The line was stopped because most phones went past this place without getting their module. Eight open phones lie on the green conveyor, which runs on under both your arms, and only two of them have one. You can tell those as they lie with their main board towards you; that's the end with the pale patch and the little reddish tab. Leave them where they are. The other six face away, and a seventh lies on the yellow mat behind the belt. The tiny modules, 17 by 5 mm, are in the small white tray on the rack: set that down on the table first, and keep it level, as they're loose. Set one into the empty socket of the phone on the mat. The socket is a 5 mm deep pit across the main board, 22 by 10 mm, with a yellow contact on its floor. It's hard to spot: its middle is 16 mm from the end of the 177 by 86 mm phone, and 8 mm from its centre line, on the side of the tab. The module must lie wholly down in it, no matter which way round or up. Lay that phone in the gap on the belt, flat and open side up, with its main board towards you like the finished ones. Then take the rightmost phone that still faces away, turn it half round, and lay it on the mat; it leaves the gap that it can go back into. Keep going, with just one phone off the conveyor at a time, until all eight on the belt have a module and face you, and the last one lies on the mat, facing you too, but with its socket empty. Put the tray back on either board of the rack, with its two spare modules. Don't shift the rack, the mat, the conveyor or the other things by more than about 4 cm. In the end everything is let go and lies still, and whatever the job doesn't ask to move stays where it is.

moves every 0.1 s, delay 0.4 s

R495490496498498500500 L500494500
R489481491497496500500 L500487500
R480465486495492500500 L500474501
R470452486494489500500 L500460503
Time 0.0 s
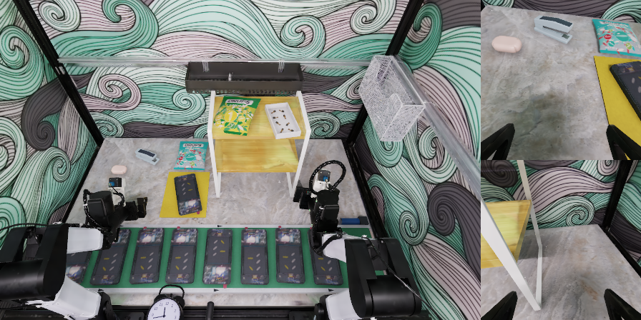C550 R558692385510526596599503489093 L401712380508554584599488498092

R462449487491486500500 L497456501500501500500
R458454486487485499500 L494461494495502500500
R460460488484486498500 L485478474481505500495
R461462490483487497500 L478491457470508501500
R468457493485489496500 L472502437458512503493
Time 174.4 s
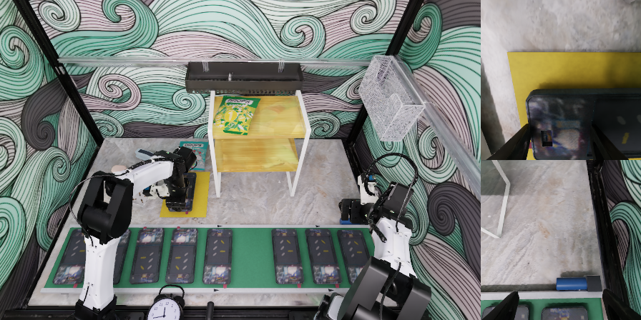C550 R588694364500572569600501499089 L441723381493600507500493600058

L502504502
L502503501
L502503501
L502503501
L502503501
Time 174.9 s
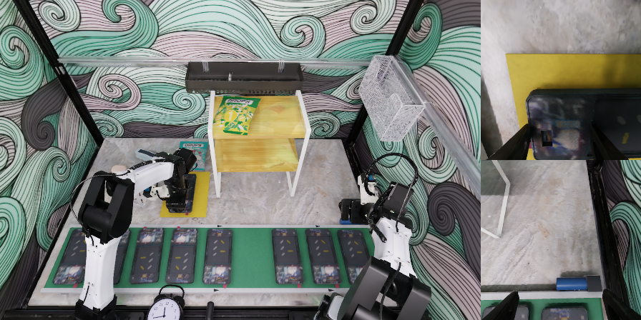C550 R588694364500572569600501499089 L440724381493600507499493600058

L501503500
L501503500
L501503499500500500514
L501503499500500500514
L501503499500500500513
hold
L501502501
L501502501
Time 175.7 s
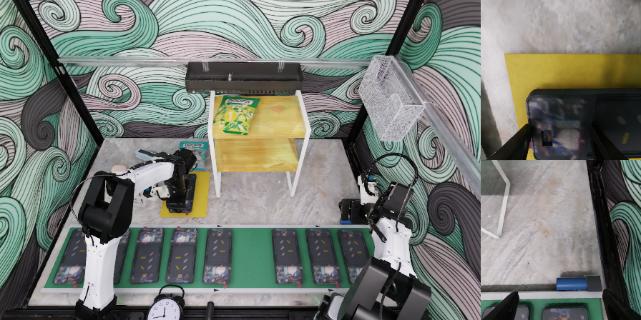C550 R588694364500572569600501499089 L440725381493599507499493600058

L501495501
L501488501
L500477501
L500467503501501499500
L489465504500509499496
L477466504500517499495
L454473505498534498484
L439474509498548497487
L429478510497560496480
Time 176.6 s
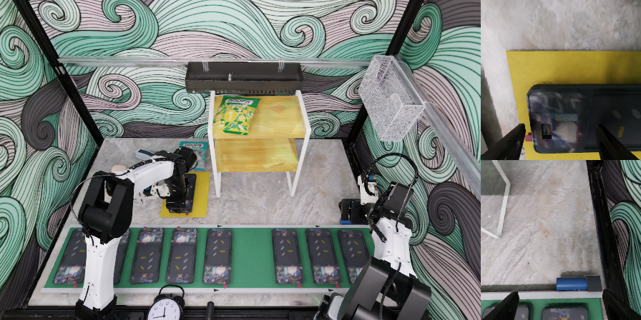C550 R588694364500572569600501499089 L441722382493599507500493600070

L427482510496569497486
L430483510496575497479
L432483514496578497486
L437489515496575497483
L439496510494572498490
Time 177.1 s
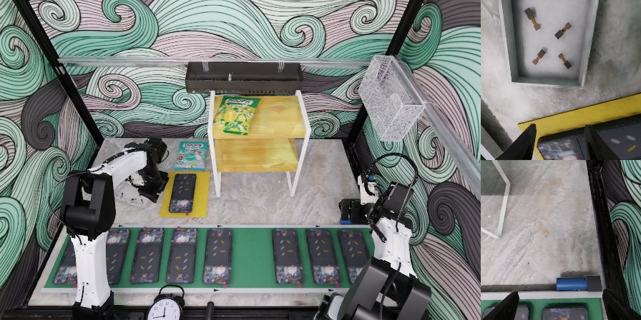C550 R588694364500572569600501499089 L417719386496600505537496593045

L458502503494557498492
L479503500496543498500
L497504498498528498500
L507504501499518498500
L507502502500511498500
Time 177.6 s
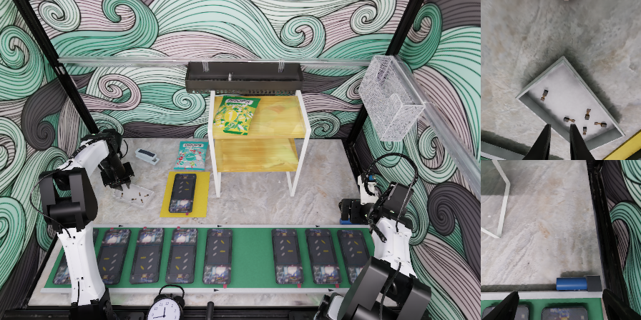C550 R588694364500572569600501499089 L386717392500600502590499543019

L507501502500507498500
L508500502501505498500
L507498502501504498500
L507497502501504498500
L507496502501504498500
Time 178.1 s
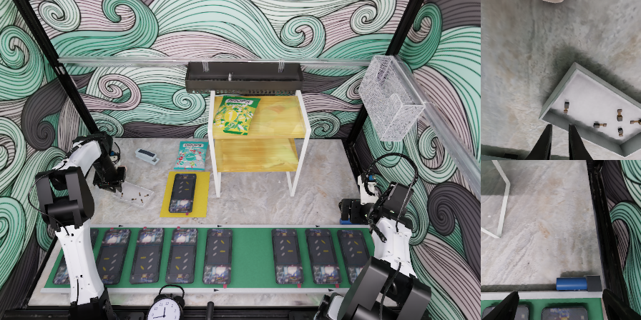C550 R588694364500572569600501499089 L381720391501600498598499518017

L507496502501503498500
L505496502
L503496501
L501496501
L500496501
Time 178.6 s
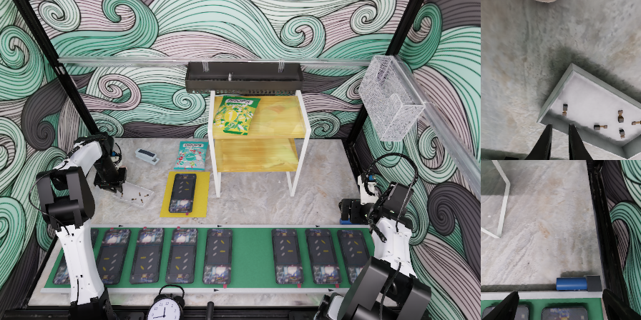C550 R588694364500572569600501499089 L382720391501600498599499515017

L499496501
L499496501
L499497501
L499497501
L499498501
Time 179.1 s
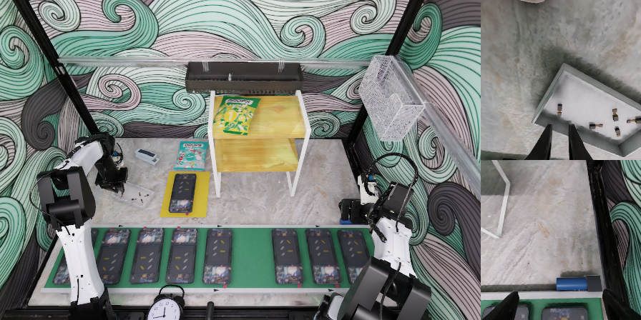C550 R588694364500572569600501499089 L383720392503600498599498513017

L499498501
hold
hold
L500503502500502500500
L500507503501505500500
L500512503500505500500
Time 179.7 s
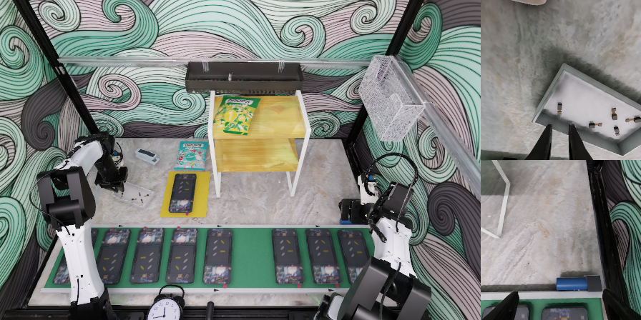C550 R588694364500572569600501499089 L383720392503600498599498513017

L500518502500504500500
L500517500
L500517499
L500515498
L500515497
L501515496
L501515496
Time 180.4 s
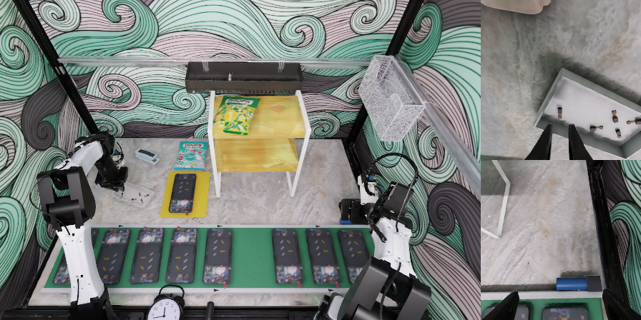C550 R588694364500572569600501499089 L383720393502600500600498510017

L501514496
L500510497
L500508499
L500506500
L500506500
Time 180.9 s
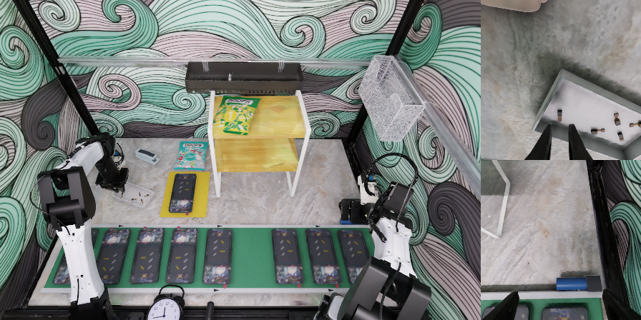C550 R588694364500572569600501499089 L383722393502600499600498509017

L500506500
L500504500
L500502500
hold
hold
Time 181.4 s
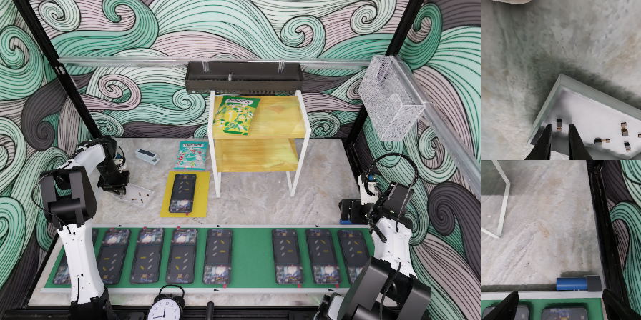C550 R588694364500572569600501499089 L383725393503600498600498509017

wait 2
L500500499500500500495
L500500500500500500495
L500500500500500500495
L500499500500500500495
L500499500500500500495
L500500500500500500495
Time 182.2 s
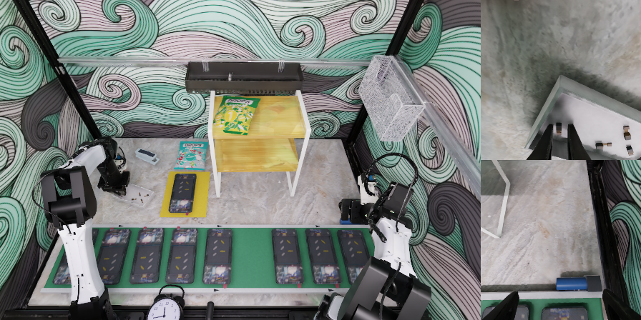C550 R588694364500572569600501499089 L383726392503600498600497509014

L500499501500500500495
hold
hold
hold
L500499501500500500508
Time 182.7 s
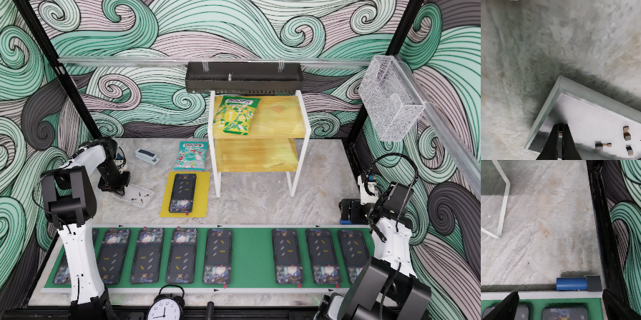C550 R588694364500572569600501499089 L383726392503600498600497509004

hold
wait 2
L500493500
L500487500
L500475500
L500466500
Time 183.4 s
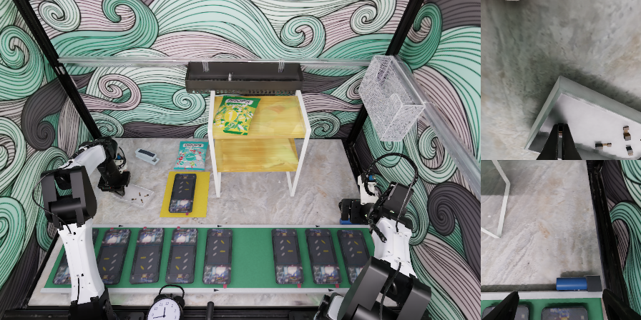C550 R588694364500572569600501499089 L383726392503600498600497509004

L507464497501505500500
L514466492500510500500
L534473486500525500500
L550474485502537500500
L564476482503550500500
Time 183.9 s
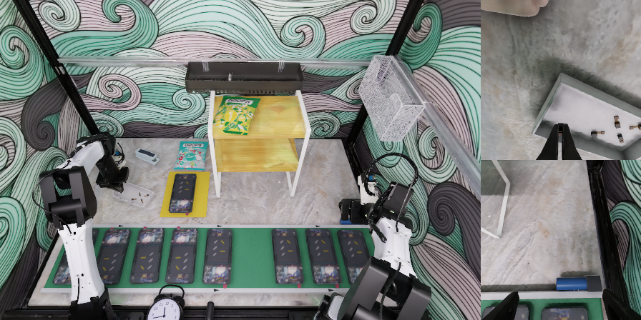C550 R588694364500572569600501499089 L383721394503600499600497508004

L569480483504557500500
L569484485505560499500
L568486485505561499500
L567487486505561499500
L567487486505562498500
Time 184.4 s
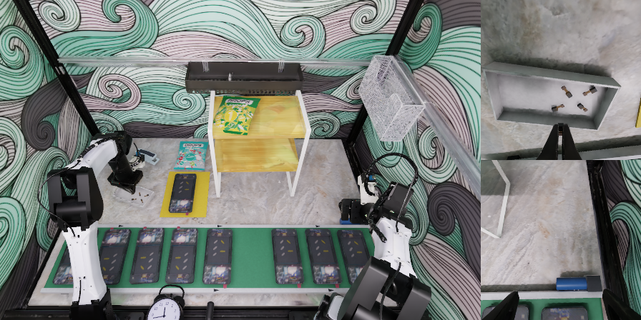C550 R588694364500572569600501499089 L399717388503600493595496470004

L562491487505558498500
L556495487505553498500
L538502490504540498500
L524507494504528498500
L509509499503515498500
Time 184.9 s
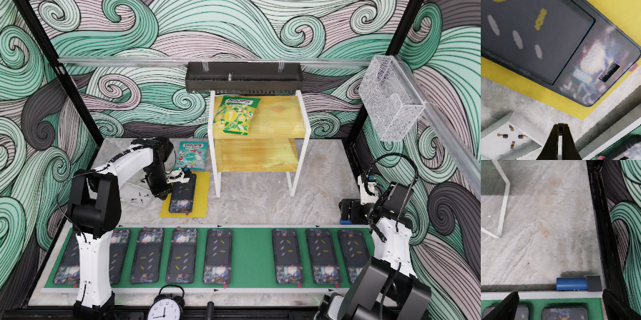C550 R588694364500572569600501499089 L429716382499600492546493412004

L502508502503508499500
L502504503503504499500
L501503501502502499500
L500502499
L499502498
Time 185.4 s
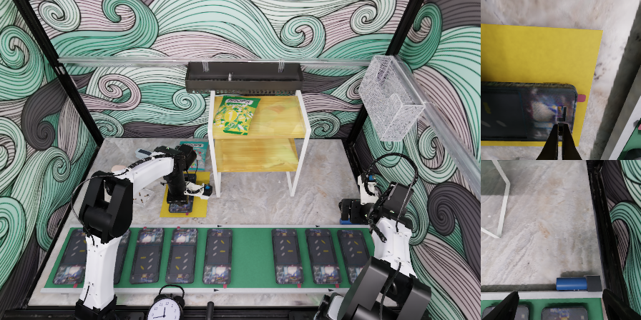C550 R588694364500572569600501499089 L443720378498600494504494400004

L499501498
L499501497
L499500498
L500498499
L501496501
